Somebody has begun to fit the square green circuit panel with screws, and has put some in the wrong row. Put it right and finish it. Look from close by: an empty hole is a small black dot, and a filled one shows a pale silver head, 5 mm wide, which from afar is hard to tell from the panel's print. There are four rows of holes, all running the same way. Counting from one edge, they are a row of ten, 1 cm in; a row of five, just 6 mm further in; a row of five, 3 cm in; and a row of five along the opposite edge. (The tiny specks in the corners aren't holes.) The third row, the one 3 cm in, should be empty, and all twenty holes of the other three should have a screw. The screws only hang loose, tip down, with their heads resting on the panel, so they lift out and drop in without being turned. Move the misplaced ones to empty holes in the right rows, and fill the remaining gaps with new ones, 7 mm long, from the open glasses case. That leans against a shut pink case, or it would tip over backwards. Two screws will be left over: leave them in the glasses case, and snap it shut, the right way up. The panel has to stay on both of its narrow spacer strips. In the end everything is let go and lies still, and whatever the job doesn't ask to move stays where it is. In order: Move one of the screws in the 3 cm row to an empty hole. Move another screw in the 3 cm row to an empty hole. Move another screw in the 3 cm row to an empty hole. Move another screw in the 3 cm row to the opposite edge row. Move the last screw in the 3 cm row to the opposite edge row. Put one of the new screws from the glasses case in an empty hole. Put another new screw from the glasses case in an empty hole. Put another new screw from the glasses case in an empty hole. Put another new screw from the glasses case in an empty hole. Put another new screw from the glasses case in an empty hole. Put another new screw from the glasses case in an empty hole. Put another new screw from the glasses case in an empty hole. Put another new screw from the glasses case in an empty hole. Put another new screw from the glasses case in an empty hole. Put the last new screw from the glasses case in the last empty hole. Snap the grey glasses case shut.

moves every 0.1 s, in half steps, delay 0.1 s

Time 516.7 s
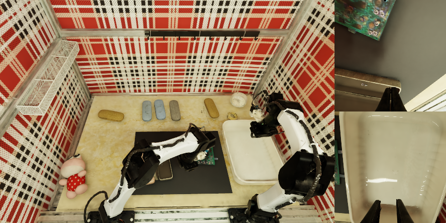C550 R612681369498599515599500513020 L528705338482598496546505411004

L548482483496436498500
L546482482496436498500
L544482483496434500500
L544482483496434500500
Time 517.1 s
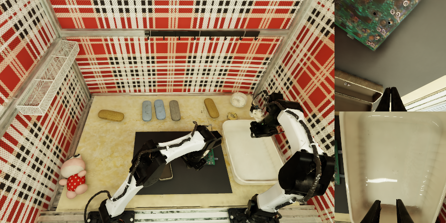C550 R612681369498599515599500513020 L535705338485598491567503425004

L541482484494434499500
L537482483494436499500
L535488483494436499500
L534496485496436500500
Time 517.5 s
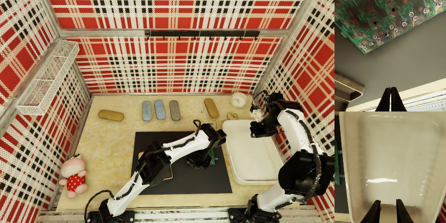C550 R612681369498599515599500513020 L542706337490598484587501451004

L528516484496440500500
L524530487496448500500
L520530492498458499500
L520528496502472496500
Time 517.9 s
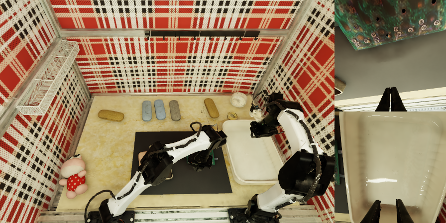C550 R612681369498599515599500513020 L544710336492598480596502472004

L518524500502482496500
L515520501503490495500
L515514501503494495500
L511512501502494496500
